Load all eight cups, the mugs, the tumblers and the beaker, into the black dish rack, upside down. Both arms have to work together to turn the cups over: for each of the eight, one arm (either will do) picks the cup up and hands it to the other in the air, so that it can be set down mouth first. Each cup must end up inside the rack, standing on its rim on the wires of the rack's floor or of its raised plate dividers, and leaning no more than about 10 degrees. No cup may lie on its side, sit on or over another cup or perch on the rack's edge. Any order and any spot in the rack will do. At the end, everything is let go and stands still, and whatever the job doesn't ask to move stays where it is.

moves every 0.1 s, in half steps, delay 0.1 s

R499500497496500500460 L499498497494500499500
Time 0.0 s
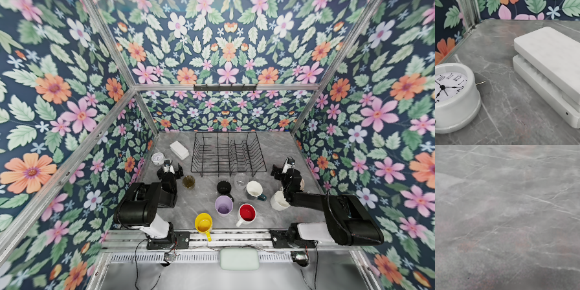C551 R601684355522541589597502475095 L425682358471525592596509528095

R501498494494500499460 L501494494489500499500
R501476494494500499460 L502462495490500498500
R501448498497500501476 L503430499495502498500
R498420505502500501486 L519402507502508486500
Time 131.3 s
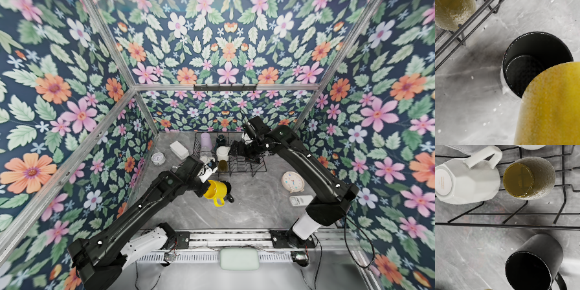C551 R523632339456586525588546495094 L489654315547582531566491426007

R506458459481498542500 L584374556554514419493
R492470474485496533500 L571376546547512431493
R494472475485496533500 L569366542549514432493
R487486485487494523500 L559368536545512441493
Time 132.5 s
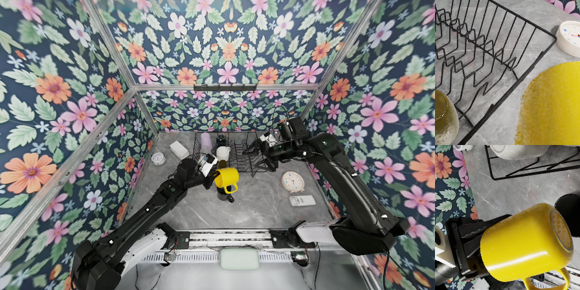C551 R533618326427566519564575484094 L502647327579541546557479420007

R492478488491494524500 L525352507550514448493
R497472483489494530500 L525348507555514442493
R499468478487494534500 L523344506557516438493
R504462473486496540500 L520342505561516433493
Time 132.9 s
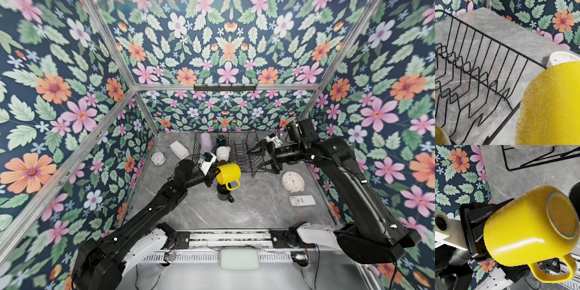C551 R535614323421559518556581481094 L505642329584526547553478418007

R497468479489494533500 L513348500556514444493
R488478488492492523500 L508350488554512454493
R482488501493490515500 L504354482551512462493
R488490503491494520500 L501360483550512457493
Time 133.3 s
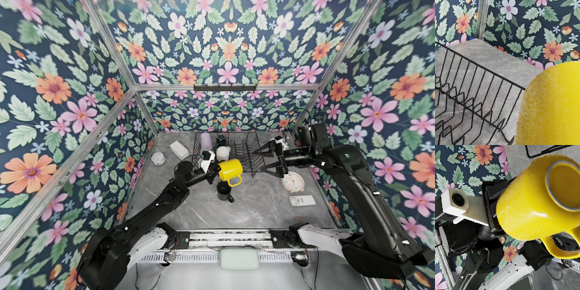C551 R537610319415549518546586479094 L507639332588511547548477416007

R495484498489496528500 L500362485554512450493
R489488499488496525500 L500374487550510453493
R482488501493494519500 L497380483547508460493
R473494507496492514500 L494378480545508464493
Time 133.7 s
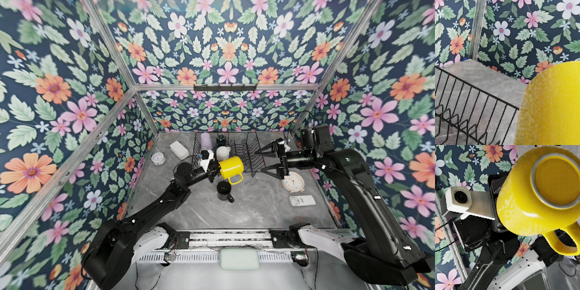C551 R538609318411542519538589476094 L508636333589500546544476414007

R473506512494492508500 L491380481546506466493
R473508510495492506500 L491392481542506471493
R478504510495494506500 L491400481538506474493
R482506510496494505500 L492402479538506475493
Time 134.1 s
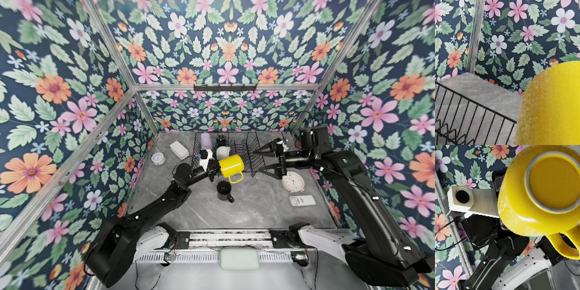C551 R536609319411541518536590475094 L508634334589494545543477413007

R485504509496494505500 L492402479538504475493
R487504509497494503500 L492402479537504477493
R488504508497494503500 L492404479537504477493
R487504509497494503500 L492408479534504478493
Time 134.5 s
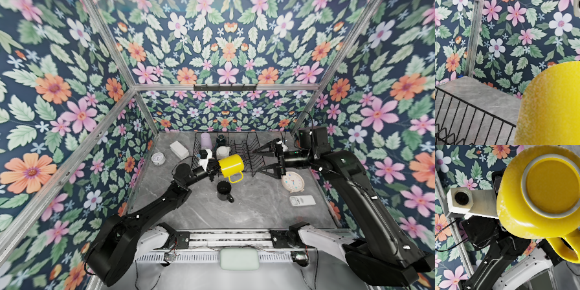C551 R536609319410541517536590475094 L508632333589491544541478412007

R488504508497496503500 L491414481531502479493
R490502507497496503500 L491424485528502482493
R495498502 L492432488526500486493
L493444490521500488493
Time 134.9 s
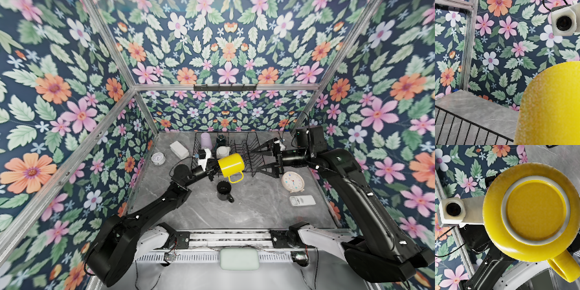C551 R534610320410540515536590474094 L508627332590484542539482410007

L496456494517500492493
L497470497511500494493
L498486499
hold
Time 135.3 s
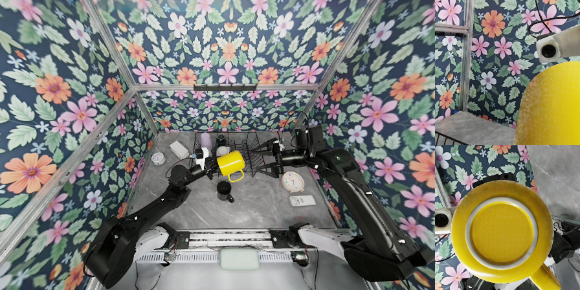C551 R534610320409540515535590474094 L507621331589477540538488408007

L501508503
L501508503
L500508504
L501508503
L501508503
L501508503
L501508503
L501508503
L501508503
L501508503
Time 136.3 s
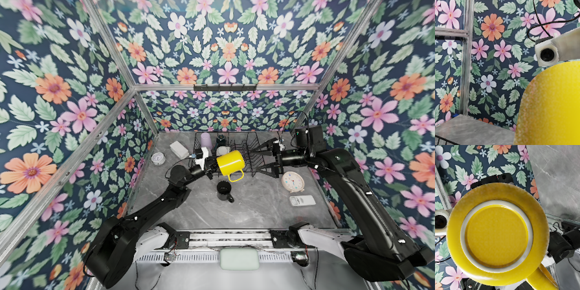C551 R534610320409540515535590474094 L507620331589476539538488408007

L501506503
L499504502
hold
hold
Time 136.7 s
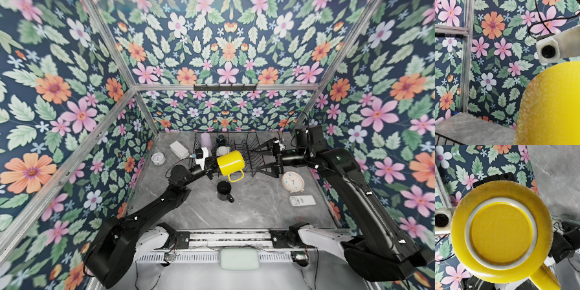C551 R534610320409540515535590474094 L507621331589477540538488408007

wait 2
R484506493515498505500
R467510485531498510500
R450516490539498511500
R442506506540504514500
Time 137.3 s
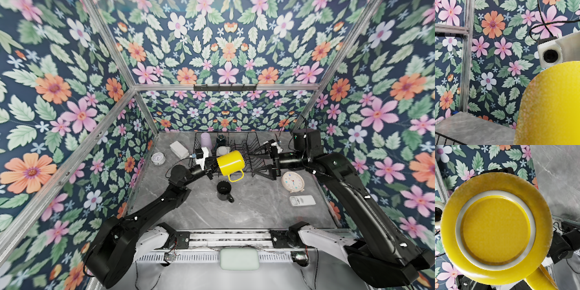C551 R531612317408537514534592480094 L507621331589477540538488408007

R443500533533506511500
R449506545519508507500
R463504542512510503500
R469510539507508503500
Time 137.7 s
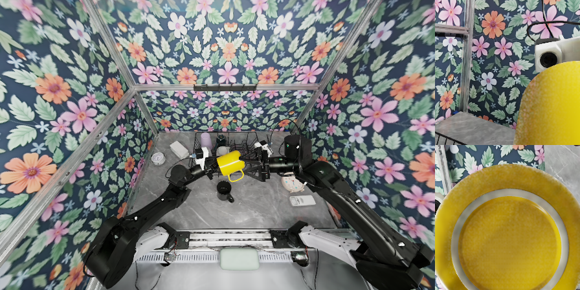C551 R522614318407532516531595492094 L507621331589477540538488408007

R477510531505508502500
R479512528505506502500
R480516524504504500500
R485514519
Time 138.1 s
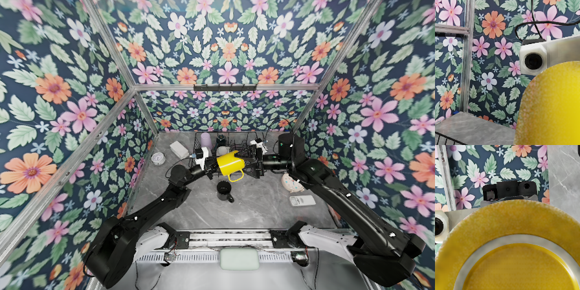C551 R518614321407531517530595492094 L507621331589477540538488408007

R487512518
R487510518
R485508518
R486508516502502501500
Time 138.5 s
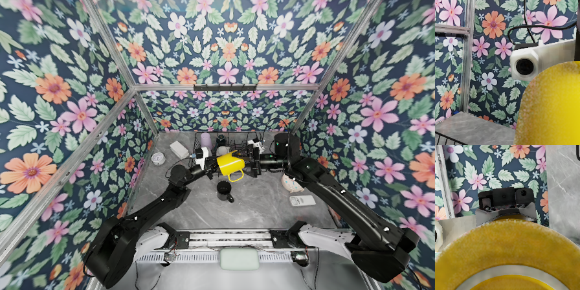C551 R517616323407532517531595492094 L507621331589477540538488408007

R490508513
R493504510
R495500506506502501500
R495498506506502501500
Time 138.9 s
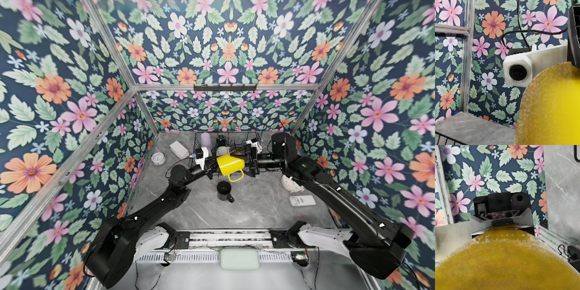C551 R515617324407532517531595491094 L507621331589477540538488408007

R495498506506502501500
R497498507506504501500
R497498507506504501500
R498498505
R500500504
hold
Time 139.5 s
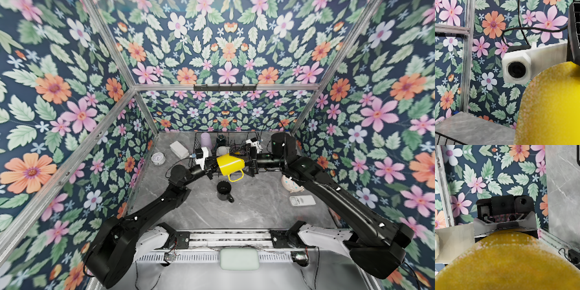C551 R515617325407532519531595493094 L507621331589477540538488408007

R502504501
R501506498
R501506498
R501504498
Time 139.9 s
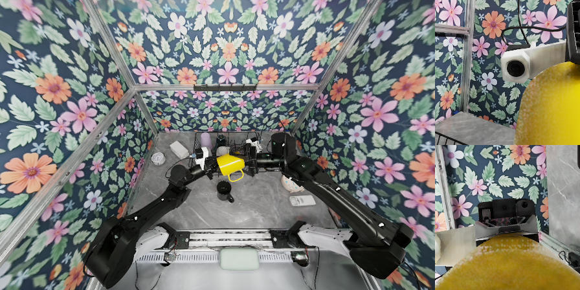C551 R515617325407532519531595493094 L507621331589477540538488408007

hold
hold
hold
R501498498500498500460
R501498498500498500460
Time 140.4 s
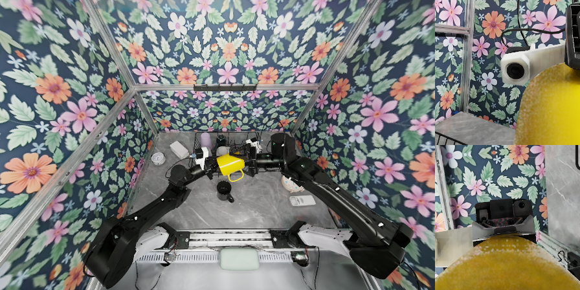C551 R515617325407532519531595493088 L507621331589477540538488408007

R501498498499498502460
R501498498499498502460
R501498498499498502460
R500498496 L500502500500500500531
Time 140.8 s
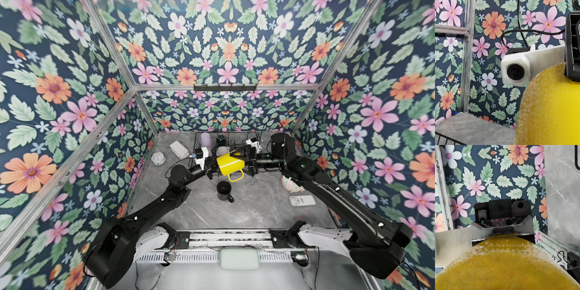C551 R515618325407532519531595493083 L507621331589477540538488408007

R500498496 L500502500500500500531
R500496496 L502504501499500502522
R499486497 L505516504494500504500
R499486497 L505516504494500504500
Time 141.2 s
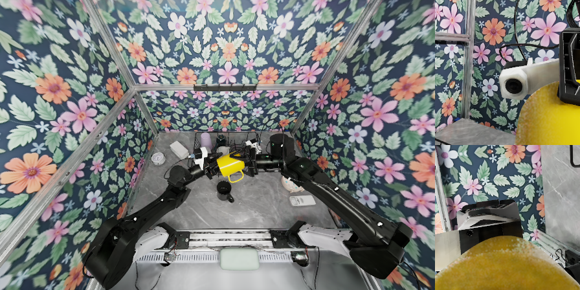C551 R515619325407533518532594491083 L507619331588475540538489408038

R499486497 L505516504494500504500
R498486499 L505516504494500504500
R498486499 L478524490494504504500
R498486499 L451530478494506504500
R500488500 L456528476494506504500
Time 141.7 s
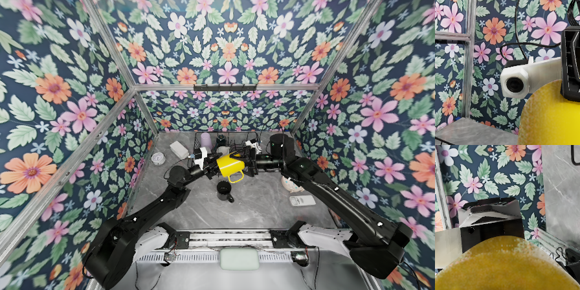C551 R515619324407533517532594491083 L505620331588476541539489409038

R504500515507502494490 L457530474493506506500
R507514527509504484490 L457542478490504508500
R515528549514506474490 L460570491475498517500
R520546566514508465490 L473586501462494525500
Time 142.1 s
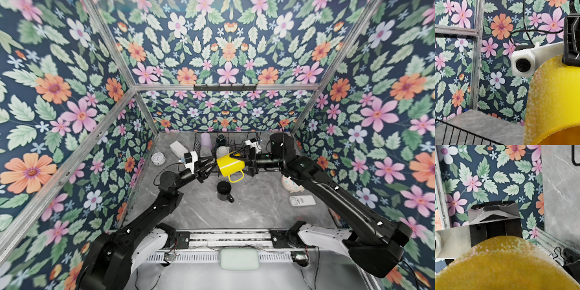C551 R515618325408534517534594494083 L495623329587478544542488410038

R526560578514510460490 L497590507455494530500
R530564580514508456490 L509600515450490537500
R533564577514506456490 L515594520449486540500
R535560573514506456490 L516580518453484540500
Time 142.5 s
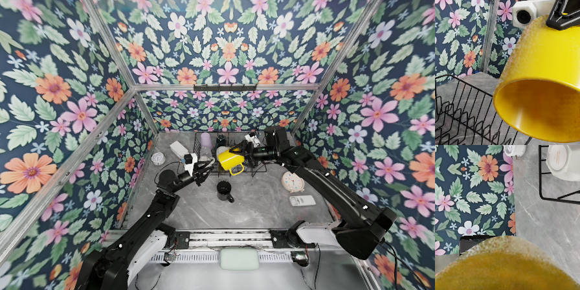C551 R517625338416549523550587499083 L494635330586501552550475417038

R538560570514504456490 L511568514457484542500
R541560569512504455490 L507566510459484543500
R543560570513502453490 L506564505458484544500
R545560569511502452490 L505566502457484546500
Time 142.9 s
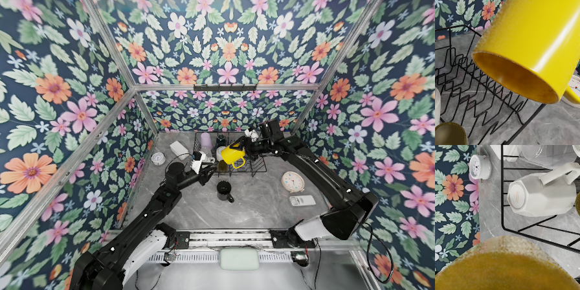C551 R521631350426561528565576504083 L497641332579525556561470427038

R548560568511502452490 L501566498457484546500
R551560567508502453490 L495562496459484547500
R553562566506500452490 L493558490459486547500
R556562565507500451490 L493554486459486547500
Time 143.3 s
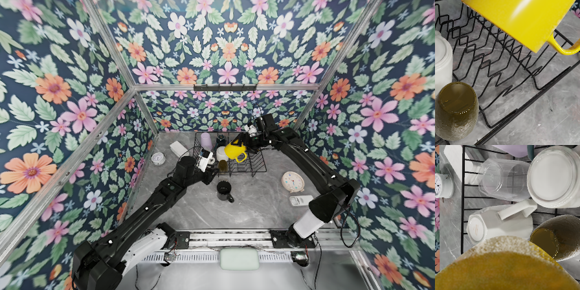C551 R525636360437571532576564508083 L498647332569548554571471436038

R557562563507500451490 L492552483460486545500
R558562560505500450490 L489552480460484545500
R560560561505500452490 L487550476459484547500
R564560562505500452490 L485548475459482547500
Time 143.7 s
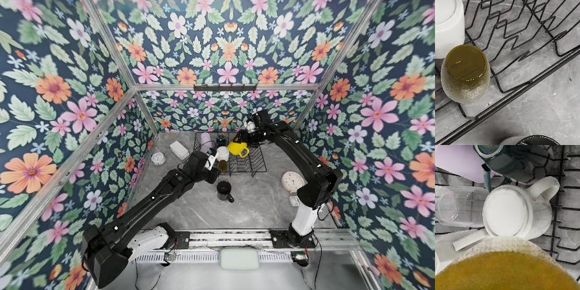C551 R531643373452580537588546513083 L500652331552572546581477445038

R567560561504500449490 L484546473460482548500
R567560559504500449490 L481548469460482548500
R566560557504500449490 L478550466460482548500
R568560549501500450490 L476548465461482546500
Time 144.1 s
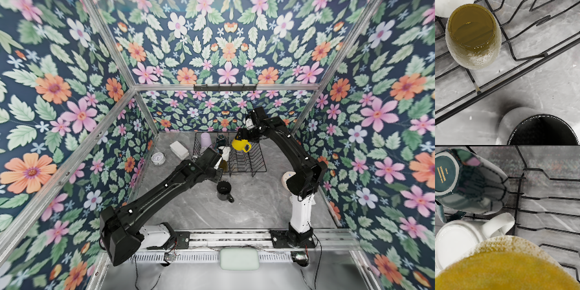C551 R536648384465584541594531516083 L501656329535586538587486453038

R558548531499500460490 L475538469470486537500
R556544526498500462490 L478534470473486534500
R553538520498502466490 L479532473477488531500
R547536522498502466490 L487530476478490529500
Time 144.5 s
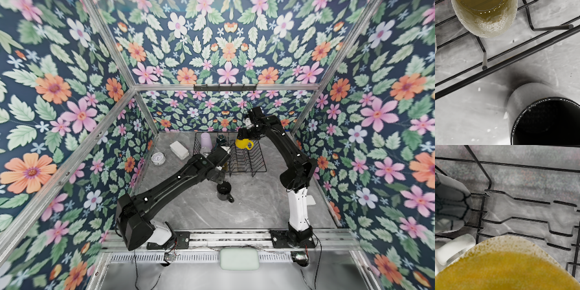C551 R541653391477587544597517518083 L500660327519594529591494459038

R546538519496502470490 L486530478479490526500
R540534509495504473490 L483522479484492521500
R539534502493504477490 L485522480486494516500
R535530501494504480490 L487524481487496514500
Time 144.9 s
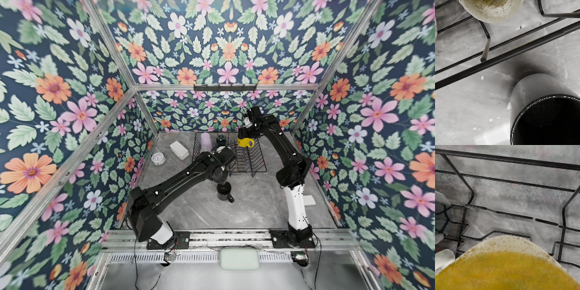C551 R543656395483587546598509519083 L500663326510597524593500462038

R533526504495504482490 L490528484487498514500
R532526506495506482490 L491532485487498514500
R533528509495506482490 L492532483487498514500
R533530504493506481490 L492532483490498513500
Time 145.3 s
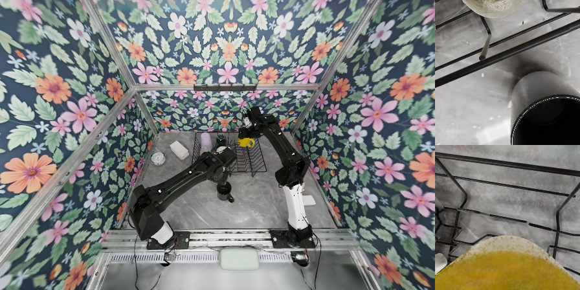C551 R544656398484587547598507520083 L501665326508597522593501463038

R532530497492506483490 L492526483491498511500
R531526494492506483490 L490524484491498511500
R530524492492504483490 L487522485491498511500
R528524491491504485490 L487522485491498511500
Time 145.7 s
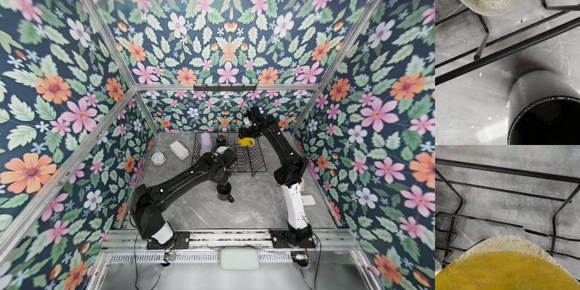C551 R544657398486587547598506520083 L501666326508597522593501463038

R528524491491506485490 L487522485491498511500
R526522492492506488490 L487522485491498511500
R518516495495504491490 L487520485491500509500
R510508498498502495490 L488514488492500507500
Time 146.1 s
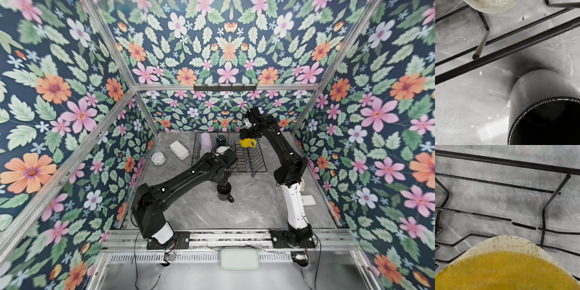C551 R548659398491589545598501518083 L501668325505598520593502463038

R503506497 L489508491495500506500
R499506497 L494504493
R499506497 L497502497
hold
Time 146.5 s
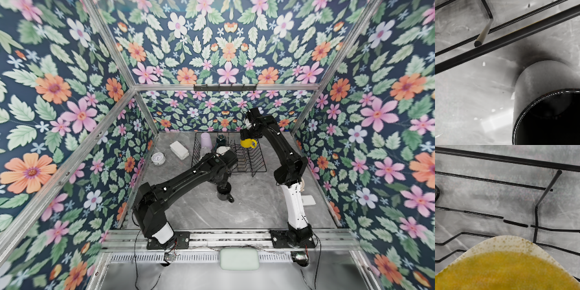C551 R548660397493589545598499517083 L500669324502598518593504463038

hold
hold
R496496498
R497494501
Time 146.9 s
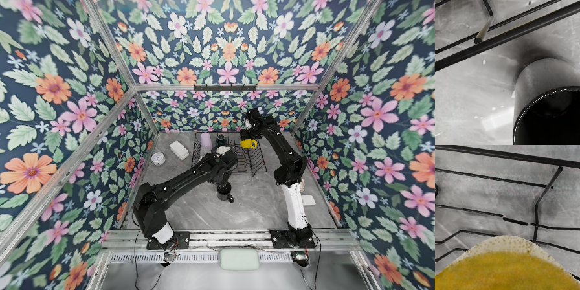C551 R548661397493590544598499517083 L499669324502598518593504463038

R497492501
R497488503
R497488503
R497488503
R497488503
R498488504
R499490502
R499490502
R497490501
